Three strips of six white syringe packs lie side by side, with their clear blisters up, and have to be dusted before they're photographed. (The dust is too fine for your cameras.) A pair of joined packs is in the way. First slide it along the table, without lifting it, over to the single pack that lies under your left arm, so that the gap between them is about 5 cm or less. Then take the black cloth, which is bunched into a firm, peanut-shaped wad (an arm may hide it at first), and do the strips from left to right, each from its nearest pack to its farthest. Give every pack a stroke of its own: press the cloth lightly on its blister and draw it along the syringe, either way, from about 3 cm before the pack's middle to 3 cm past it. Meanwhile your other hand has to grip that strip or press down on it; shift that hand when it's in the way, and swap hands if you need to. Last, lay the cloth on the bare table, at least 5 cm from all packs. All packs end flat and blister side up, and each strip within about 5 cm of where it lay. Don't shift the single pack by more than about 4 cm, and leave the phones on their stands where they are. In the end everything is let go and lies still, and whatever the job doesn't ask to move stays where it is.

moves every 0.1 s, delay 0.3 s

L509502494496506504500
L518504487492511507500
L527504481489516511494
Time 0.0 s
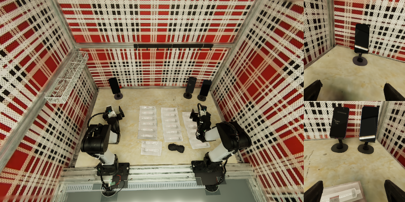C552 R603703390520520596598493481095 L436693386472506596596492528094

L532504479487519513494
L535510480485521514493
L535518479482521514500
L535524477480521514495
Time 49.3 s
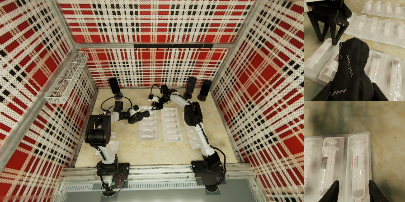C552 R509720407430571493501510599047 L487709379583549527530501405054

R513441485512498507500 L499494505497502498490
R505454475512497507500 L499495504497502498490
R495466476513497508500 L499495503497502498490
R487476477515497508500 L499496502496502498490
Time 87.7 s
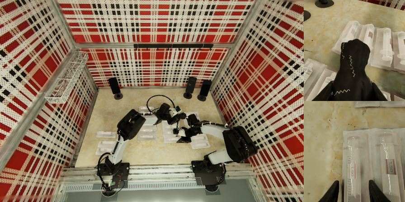C552 R555725338440580494496504600047 L561715379581552525531498405053

R503504502 L505495501502498498500
R502502501 L503497501
L501498502
hold
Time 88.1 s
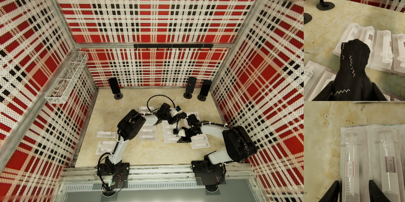C552 R556727339442581496496502600047 L562714379582551527532499405053

hold
L499502499
L499502499
hold
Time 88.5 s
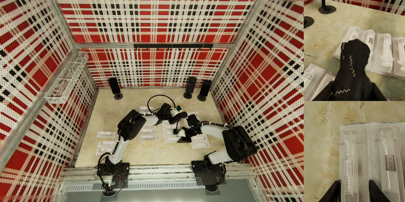C552 R556727339442582497497502600047 L563713380582550528533499406053

L499502499
L499502499
L499502499
L499502499
R499499500500500500479 L499510499496501499500
R499499500499500500479 L500518499492501498500
R499499500499500500489 L499520499493502498500
L499516497494502498500
L483507498496502499500
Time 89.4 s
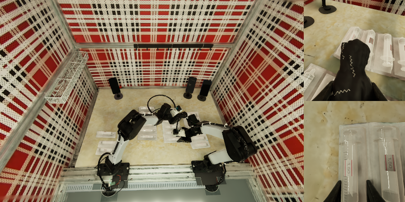C552 R556727339442582497497502600030 L563715380582550528533498406053

L468505498497501500500
R500499500500500500506 L454504498497501501500
L445503498496500503500
L447504498497500504500
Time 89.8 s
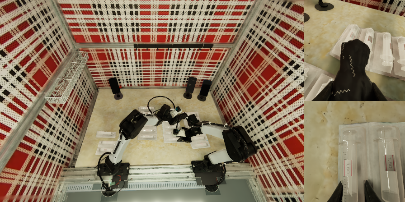C552 R556727339442582497497502600030 L562716379585546525531494405053

L449505495498501504500
L451506493498502504500
L455506491498502504500
L470493499498502503500
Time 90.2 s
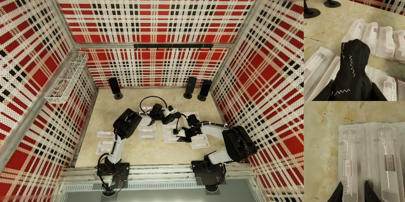C552 R556727339442582497497502600030 L547716381585547526533492406053

L486479505498502503500
L496475505498503503500
L510475513499503502500
R499499502 L520478519500503500500
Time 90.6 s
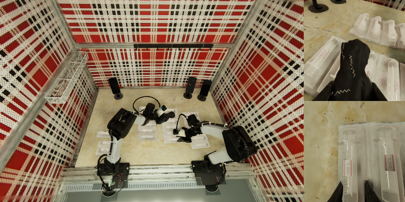C552 R556727339443582496497502600030 L538716382583548526534492406053

R499499502 L528484524
R499499502 L522498517498502501500
R499499502 L526512505495502503500
R499499502 L532516498495502504500
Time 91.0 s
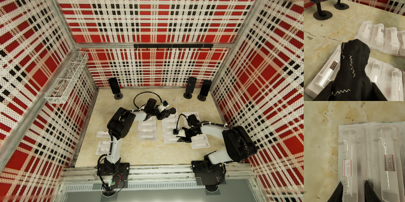C552 R556727339443582496497503600030 L543707391584546528534495406053

L541512500496501503500
L530506500497500502500
L524513500497499502500
L521522500497498502500
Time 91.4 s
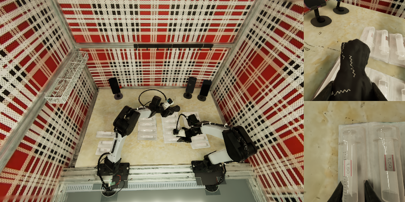C552 R556727339443582496497503600030 L554711393584548525531494405053

L517521501498498502500
L509516501
L502510499
L485508500
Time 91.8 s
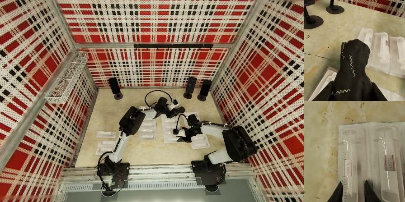C552 R556727339443582496497503600030 L561716393584549524531493405053

L470506500
L457505498498500502500
L446504497496500503500
L446504498496500504500
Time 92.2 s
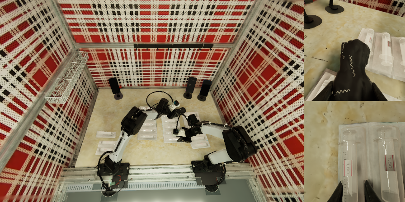C552 R556727339443582496497503600030 L562716393585546525531494405053

L447506496497500504500
L449507493498501504500
L453507491498502504500
L469493499498502504500
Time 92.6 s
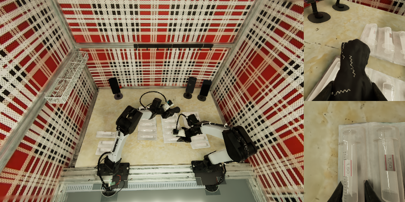C552 R556727339442582496496502600030 L548716394585546526533492406052

L484480505497502504500
L494476505497502504500
L509476512498502502500
L519479519
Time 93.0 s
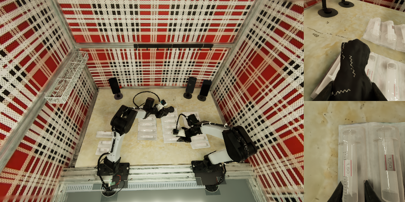C552 R556727339442582496496502600030 L538716395584548526534492406052

L528486525
L522500517497501502500
L526515504494501504500
L531518497493501504500
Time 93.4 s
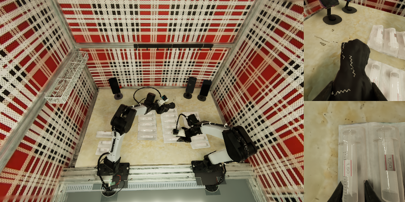C552 R556727339442582496496502600030 L543706404585545528533496406052

L540514500495501503500
L529508500496500502500
L524514499497499502500
L521522498497498502500
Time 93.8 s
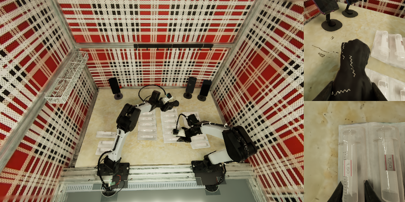C552 R556727339442582496496502600030 L553711406584547525531494405052

L517520500497498502500
L509516500
L502510500
L485508500
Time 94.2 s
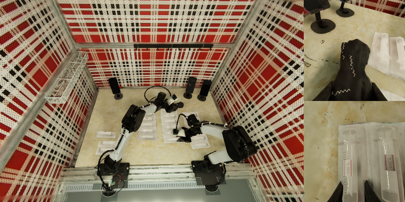C552 R556727339442582497497502600030 L561716406584549524531493405052

L470506500
L457505498
L446504497497500504500
L445504498496500504500
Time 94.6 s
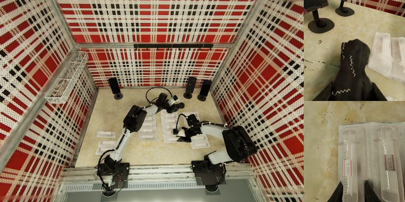C552 R556727339442582496496502600030 L562716406585546525531494405052

L445505498497500504500
L448506494497501504500
L453506492498502504500
L465491491497502504500
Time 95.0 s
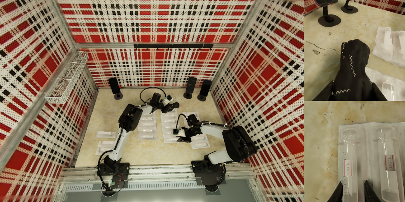C552 R556727339442582496496502600030 L547716407585546526533493406052

L476476490497501503500
L484470489497501503500
L485458485498502502500
L484449484
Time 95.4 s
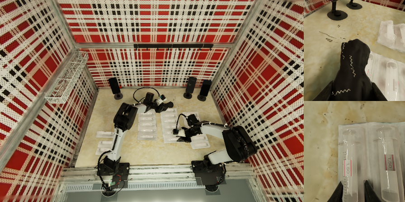C552 R556727339442582496496502600030 L537716407584548526533492406052

L481444482
L484456485
R500497499499500500516 L488469472497505499500
R500493499499500500516 L492481459495507499500
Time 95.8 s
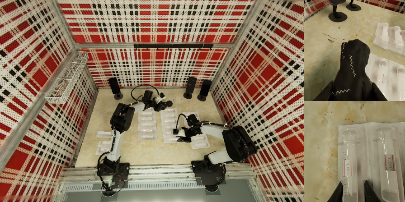C552 R556727339442582496496502600030 L534705405583549526533492406052

R500489500500500500511 L494485447494508498500
R500475501 L498483445495509497500
R500464500 L503481446497509496500
R500456500 L508482446498510495500
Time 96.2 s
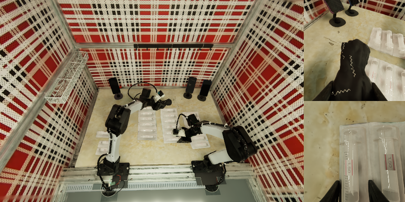C552 R556725339443582496496503600045 L531700398583550523532490406052

R501466497 L507485456498509495500
R518482495497499498500 L506485457498508494500
R534495494496499497500 L505484457498508494500
R544498498498498498500 L505485449498508494500
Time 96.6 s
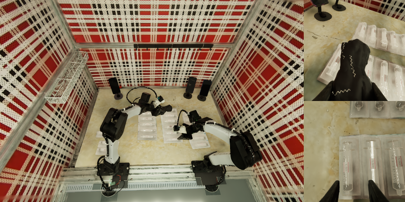C552 R555712342441581500496497600045 L532700383585550516526486404052

R531496497500496499500 L506482460499507494500
R527497501504493499500 L506483460499507494500
R529498506506492498500 L506485459498507494500
R537499512507493497500 L505488450497508494500
